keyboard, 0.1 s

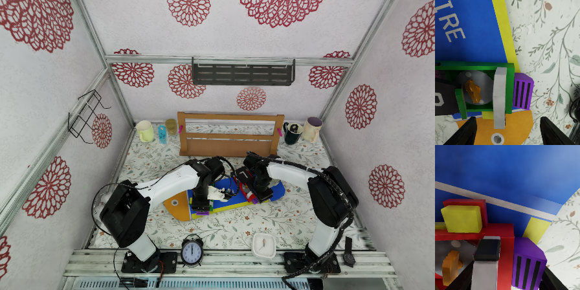R 188 838 404, 0 100 0, 49 0 -87, 63. L -54 783 347, 1 100 2, -1 2 -100, 69. Camera 876, 1 77 64, 100 -1 0

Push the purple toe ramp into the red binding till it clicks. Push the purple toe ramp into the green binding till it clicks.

L> r4 w3 q4 z4
